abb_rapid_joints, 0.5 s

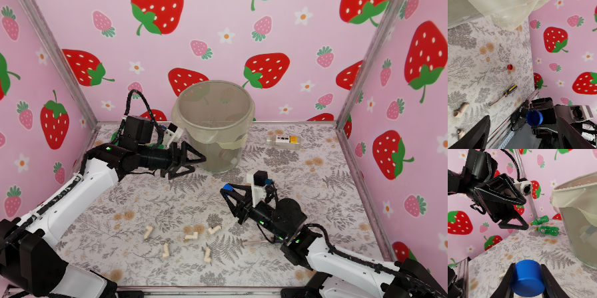R joints 42 58 18 42 -10 21, 235 -51 242, 61 79 5, 75 -56 -35, 30. L joints -24 85 77 -36 45 -42, 304 41 277, 18 -86 -48, -14 -51 85, 74. Camera -146 -43 875, 64 0 -76, -1 -100 -1
T_ROB_R: MoveAbsJ [42.4,58.1,18.3,42.5,-9.7,20.7], vmax, fine, tool0;
T_ROB_R: g_MoveTo 30.2;
T_ROB_L: MoveAbsJ [-24.0,84.9,77.4,-36.2,44.8,-42.2], vmax, fine, tool0;
T_ROB_L: g_MoveTo 73.7;

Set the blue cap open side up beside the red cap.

T_ROB_R: g_MoveTo 17.0;
T_ROB_L: MoveAbsJ [-34.9,85.5,57.6,-0.8,56.0,-81.6], vmax, fine, tool0;
T_ROB_L: g_MoveTo 74.8;
